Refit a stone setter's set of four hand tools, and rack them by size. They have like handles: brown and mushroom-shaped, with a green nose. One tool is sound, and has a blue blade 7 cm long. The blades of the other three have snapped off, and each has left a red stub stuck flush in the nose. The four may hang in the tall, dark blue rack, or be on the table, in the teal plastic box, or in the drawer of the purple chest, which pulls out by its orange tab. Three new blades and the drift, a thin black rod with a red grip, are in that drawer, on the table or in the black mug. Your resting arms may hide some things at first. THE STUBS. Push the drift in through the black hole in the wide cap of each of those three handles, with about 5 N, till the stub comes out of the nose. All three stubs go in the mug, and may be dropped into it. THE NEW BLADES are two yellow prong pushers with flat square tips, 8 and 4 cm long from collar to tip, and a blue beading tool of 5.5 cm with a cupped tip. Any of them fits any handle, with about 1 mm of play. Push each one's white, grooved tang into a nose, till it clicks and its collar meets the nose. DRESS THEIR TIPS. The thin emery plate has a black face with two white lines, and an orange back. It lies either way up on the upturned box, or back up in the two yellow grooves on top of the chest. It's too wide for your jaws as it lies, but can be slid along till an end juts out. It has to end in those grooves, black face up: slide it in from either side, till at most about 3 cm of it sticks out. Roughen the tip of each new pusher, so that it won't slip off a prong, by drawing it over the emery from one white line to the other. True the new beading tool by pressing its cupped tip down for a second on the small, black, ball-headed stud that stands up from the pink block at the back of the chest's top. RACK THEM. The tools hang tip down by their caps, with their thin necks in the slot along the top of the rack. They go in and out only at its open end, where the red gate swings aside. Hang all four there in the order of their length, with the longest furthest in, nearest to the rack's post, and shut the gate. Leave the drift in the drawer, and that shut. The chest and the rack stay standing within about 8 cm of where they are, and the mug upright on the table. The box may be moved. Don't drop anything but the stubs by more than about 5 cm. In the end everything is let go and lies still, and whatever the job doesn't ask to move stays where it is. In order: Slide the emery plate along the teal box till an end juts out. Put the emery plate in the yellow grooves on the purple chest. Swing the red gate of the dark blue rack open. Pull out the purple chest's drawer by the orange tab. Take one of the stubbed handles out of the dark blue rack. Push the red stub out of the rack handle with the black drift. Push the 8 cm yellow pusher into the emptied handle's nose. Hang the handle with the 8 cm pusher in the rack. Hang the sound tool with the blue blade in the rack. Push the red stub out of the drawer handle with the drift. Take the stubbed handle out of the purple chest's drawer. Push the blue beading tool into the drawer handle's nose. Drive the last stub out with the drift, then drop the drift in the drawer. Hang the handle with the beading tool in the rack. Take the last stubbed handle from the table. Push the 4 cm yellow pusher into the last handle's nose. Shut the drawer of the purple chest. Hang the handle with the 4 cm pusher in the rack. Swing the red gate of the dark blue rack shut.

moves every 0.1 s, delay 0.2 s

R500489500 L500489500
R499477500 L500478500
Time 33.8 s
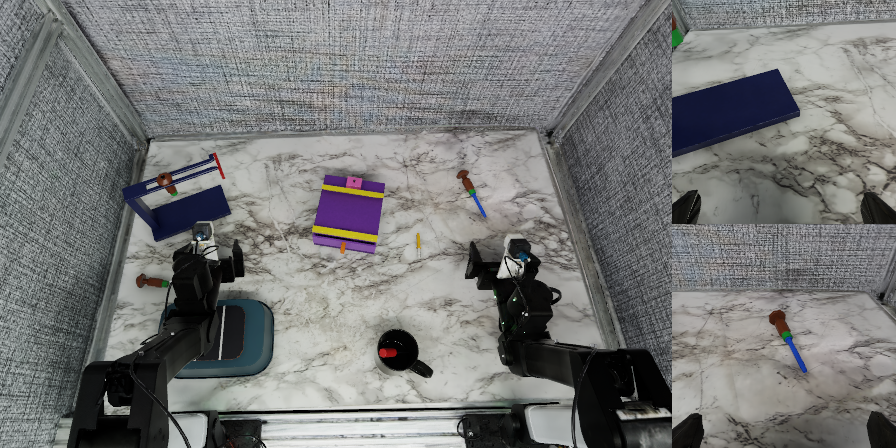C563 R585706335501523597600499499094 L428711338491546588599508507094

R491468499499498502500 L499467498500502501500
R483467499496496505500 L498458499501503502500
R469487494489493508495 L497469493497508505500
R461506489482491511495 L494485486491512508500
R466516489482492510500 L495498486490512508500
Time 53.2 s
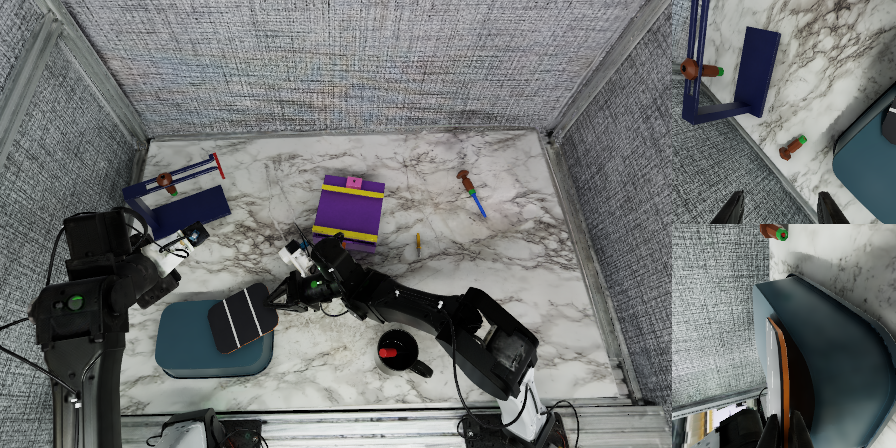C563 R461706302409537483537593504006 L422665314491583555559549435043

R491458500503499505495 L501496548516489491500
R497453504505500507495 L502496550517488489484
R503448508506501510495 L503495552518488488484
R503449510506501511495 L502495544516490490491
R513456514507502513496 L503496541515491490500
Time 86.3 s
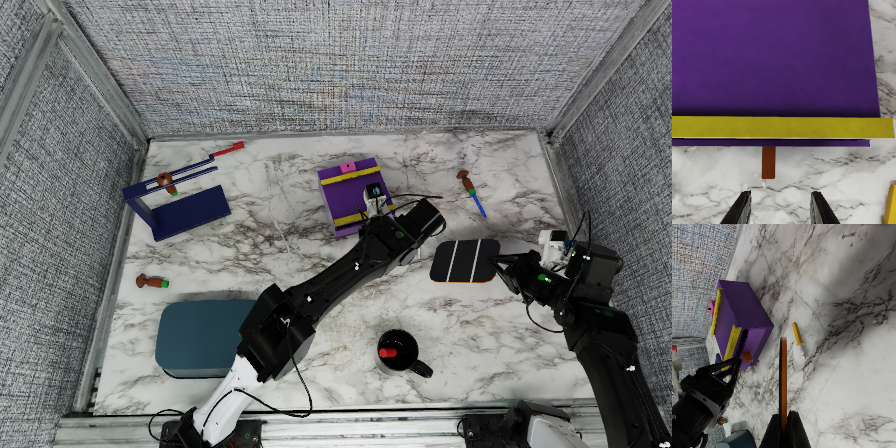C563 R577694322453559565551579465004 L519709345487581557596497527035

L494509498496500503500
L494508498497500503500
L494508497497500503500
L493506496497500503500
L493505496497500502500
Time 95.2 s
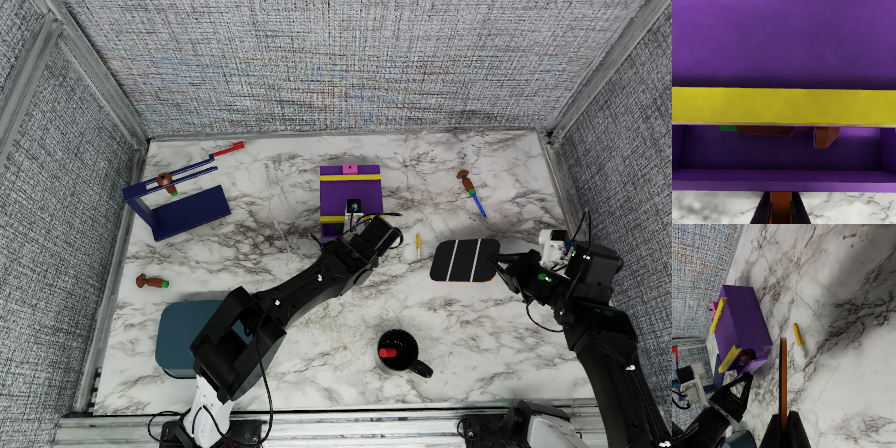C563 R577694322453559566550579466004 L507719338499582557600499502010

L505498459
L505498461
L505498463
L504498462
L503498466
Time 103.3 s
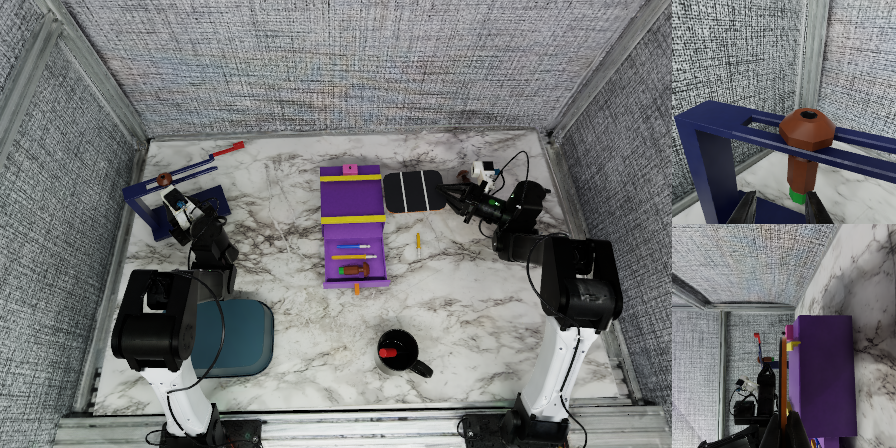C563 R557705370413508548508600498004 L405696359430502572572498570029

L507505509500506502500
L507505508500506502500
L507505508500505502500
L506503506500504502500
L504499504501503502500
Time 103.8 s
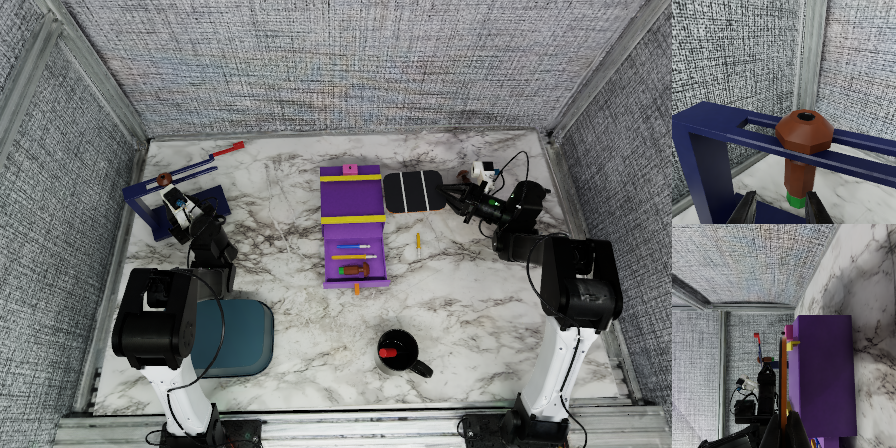C563 R557705370413508548508600498004 L406698360432503573573499568029

L503497502
L502497501
hold
hold
hold
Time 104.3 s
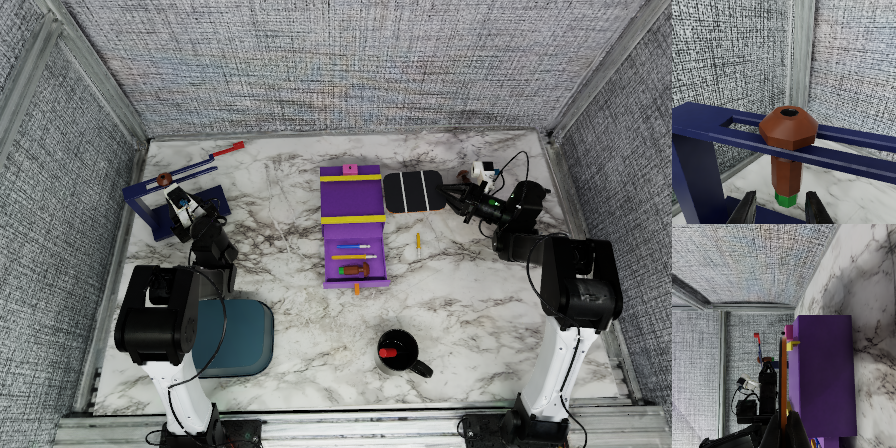C563 R557705370413508548508600498004 L407697361434501575575500566029

hold
R498503499 L497502505
R497505499 L494502509
R497506499 L492502510
R497505500 L493503506
R497505500 L494504505
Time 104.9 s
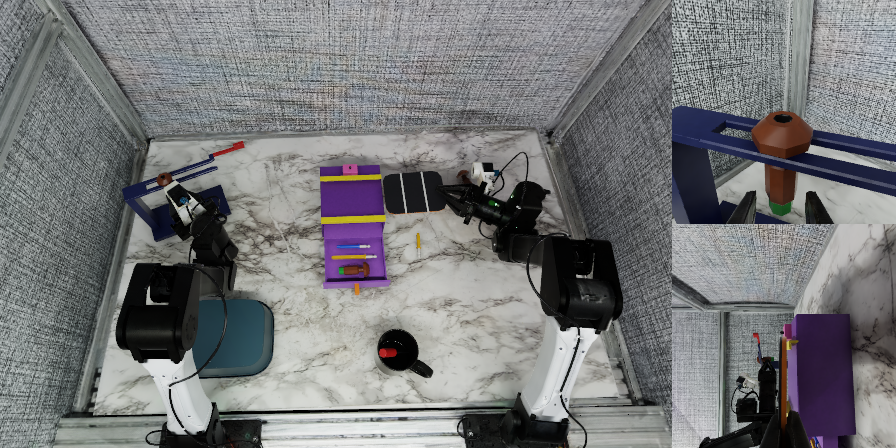C563 R557705370413508549508600497004 L406696364434499575575499566029

R496507500502501500497 L495506506497500500500
R495508499 L493506507497500500500
R495509499 L492507507497500500500
R495509500 L492507506497500500500
R496507500 L495506504497500500500
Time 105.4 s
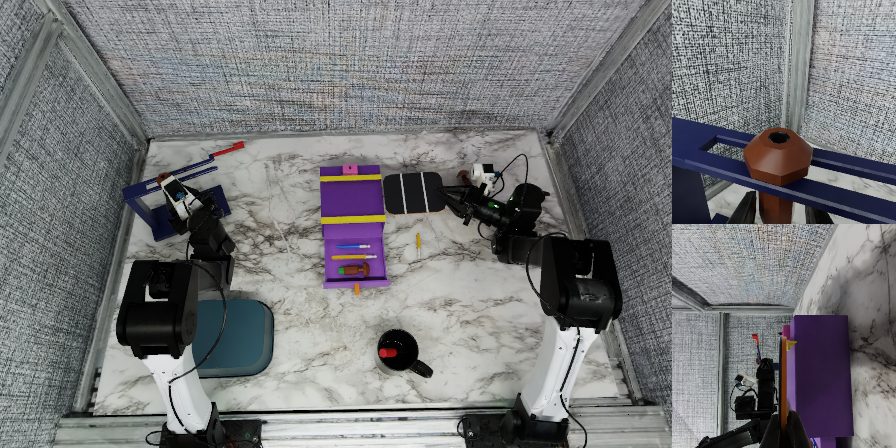C563 R557706369414508550508600498004 L404696366434499575575498566029

R496506500 L497506502497500500500
R496504500 L498506501497500500500
R496504500 L498506501497500500500
R496505500 L498506501497500500500
R496504500 L498505500497500500500
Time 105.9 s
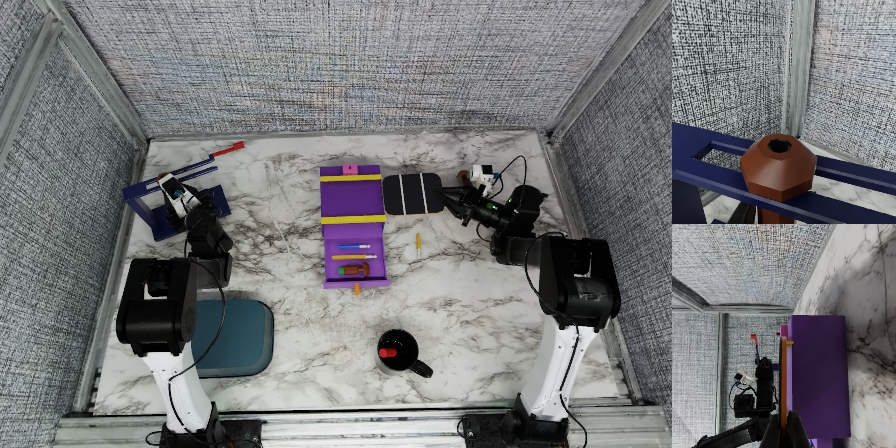C563 R556707370414508550508600498004 L403696367434499575575498566029

R498503500 L498504500
L498503500
hold
hold
hold
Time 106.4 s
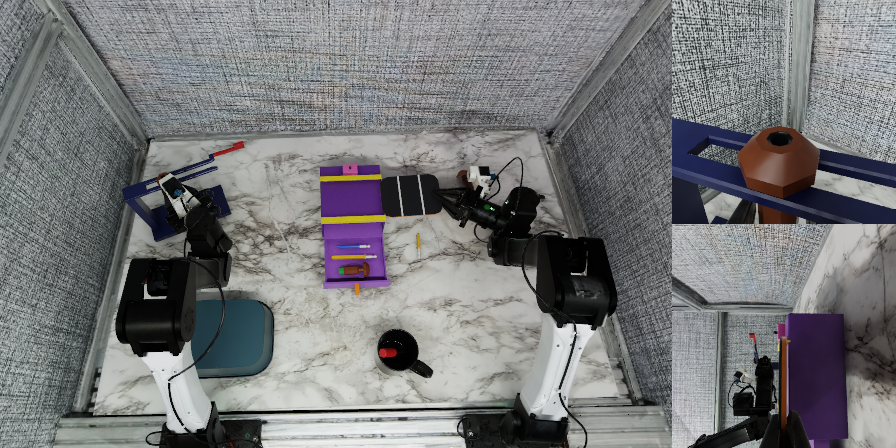C563 R555708369413507550508600499004 L403698367434501575575500566029

hold
hold
L500499500500500500470
L500499500500500500470
L500499500500500500480
L500499500500500500480
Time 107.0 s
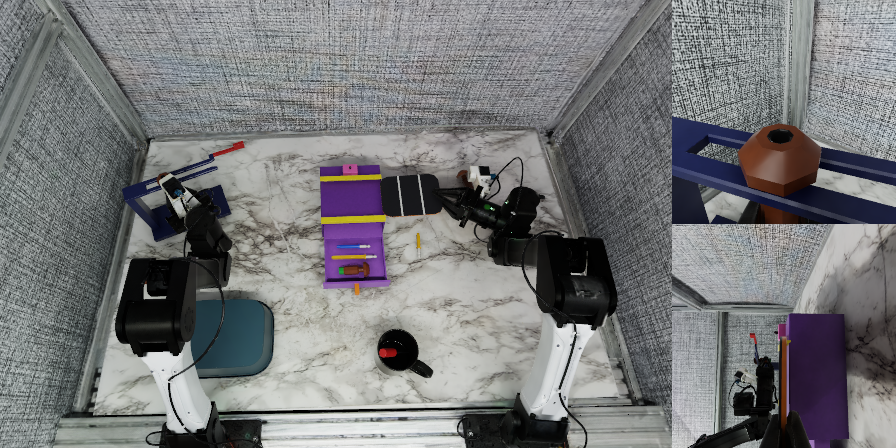C563 R555708369413507550508600499004 L403698367434501575575500566021

L500499500500500500480
R500503500
R499506500
R499505500
R499503500
R495502500
R492502500
R493502500
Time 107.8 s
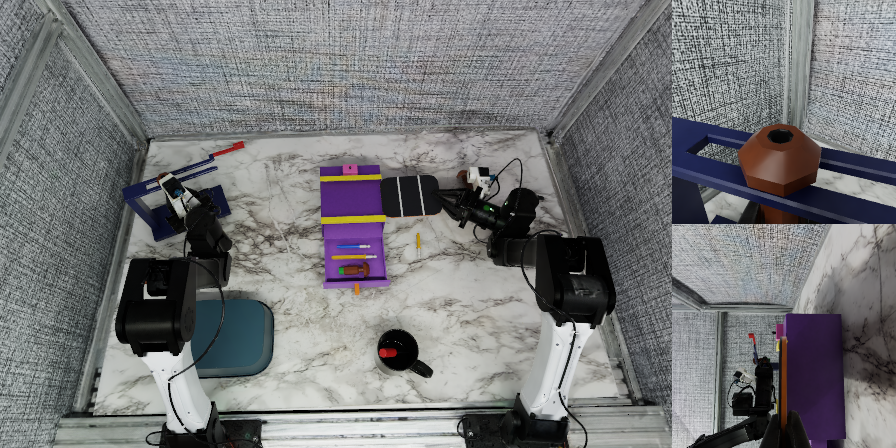C563 R555709369414507550508600499004 L403698368434501575575500566021

R491503500
R491503499499499501497
R492503499
R491503499
R490503499
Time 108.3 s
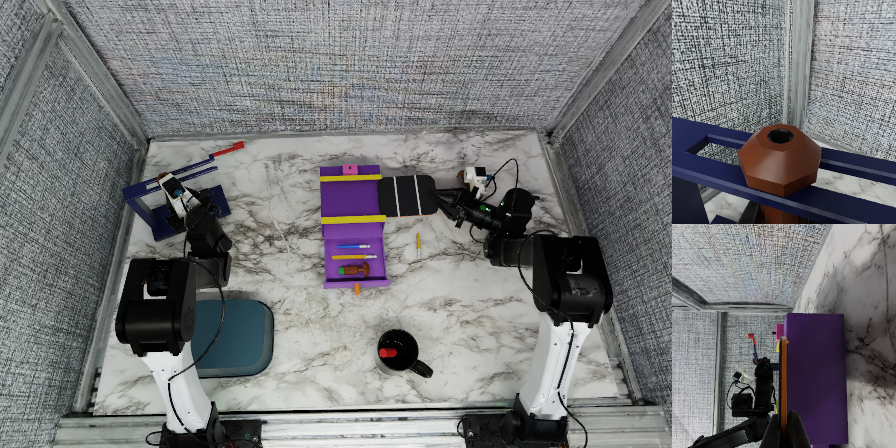C563 R553709370413507550507600499004 L403698368434501575575500566021

R490503499500500501497
R493503499
R496502499
R498502499
R498502499
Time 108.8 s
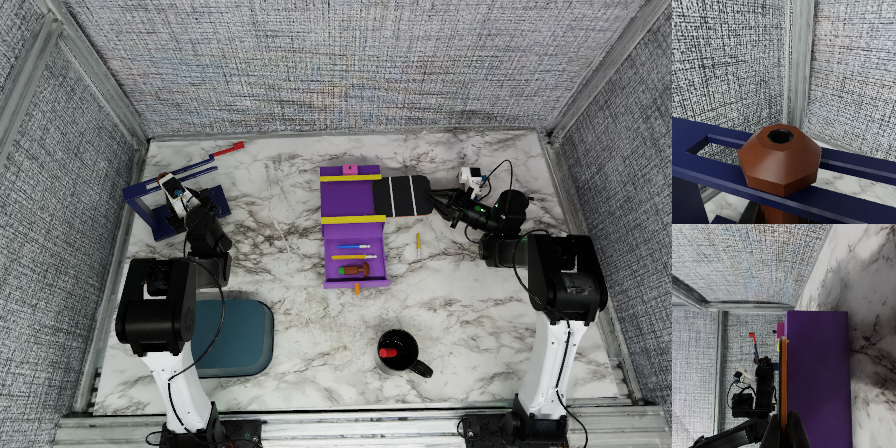C563 R551710370413506549506600499004 L403698368434501575575500566021

R498502499
R498502499
R498502499
R499502499
hold
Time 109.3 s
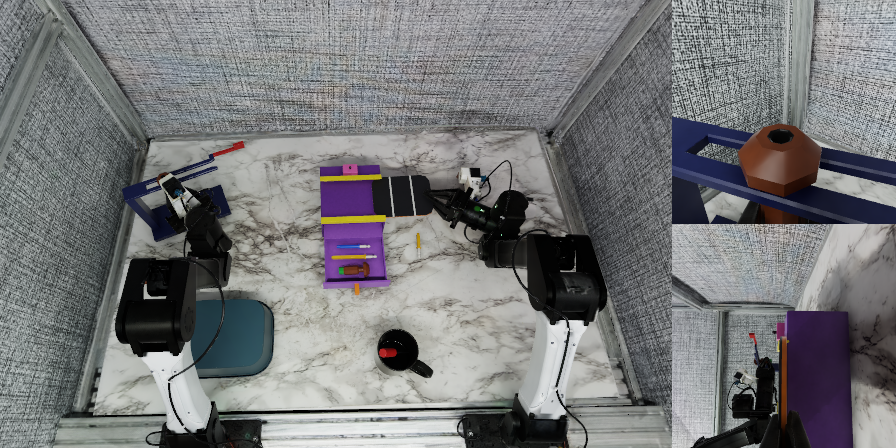C563 R550710369414506550506600499004 L403698368434501575575500566021

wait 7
R494502499499499501497 L509499503
R488503499499499502497 L517499506501499499490
R482503499499499503497 L525499509
R479504499499499503497 L530499512
R476503500 L533501513
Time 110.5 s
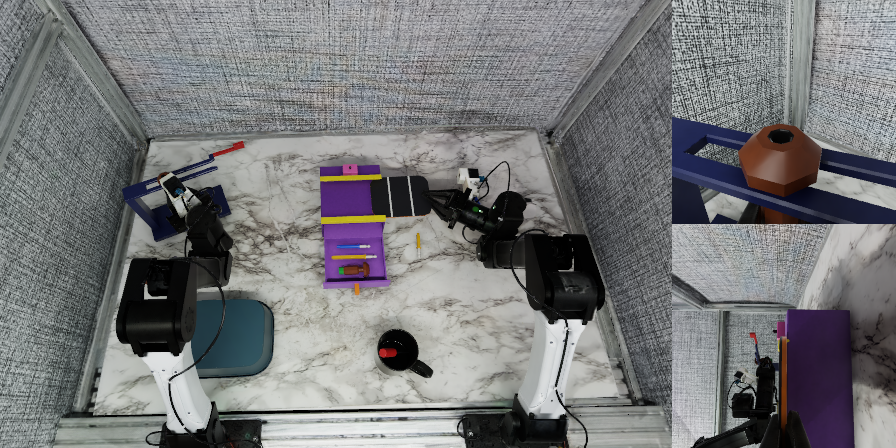C563 R548710369413505549505600499004 L404697368433502574574501567021

R476502500499500502497 L532503513
R475501501 L531504513
R475501501 L530503513
R482501501 L522503509
R483500501500500501497 L513503506
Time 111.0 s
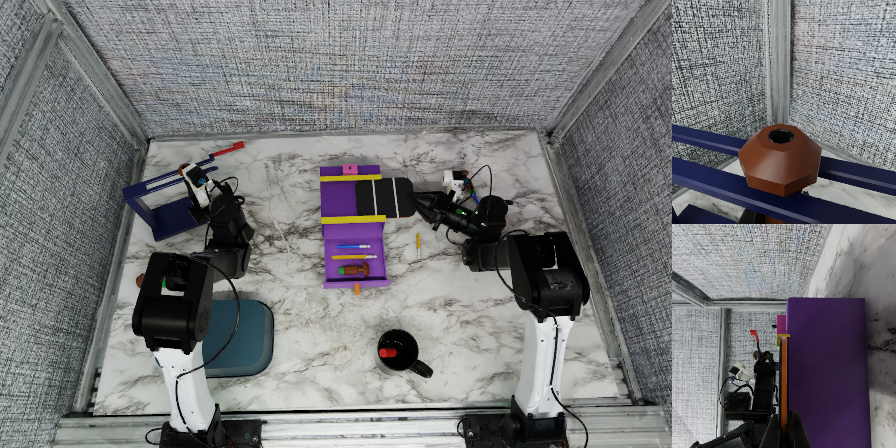C563 R538711369413503549503600499004 L416697373433502574574502567021

R484500501 L506504503
R483500501 L505503502503500499490
R487500502 L505503503503500499490
R488500502 L505503503503500499490
R489500502 L505503502
